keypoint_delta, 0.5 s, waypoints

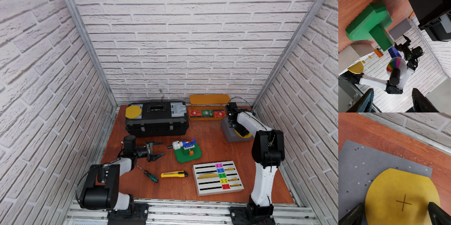R 465 796 542, 59 79 18, 40 -9 -91, 89. L -54 753 378, 95 18 26, -10 -61 79, 54. Camera 894, -1 76 65, 100 2 0

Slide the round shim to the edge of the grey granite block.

R501502494502501494500498503 L500500500499497504500502497
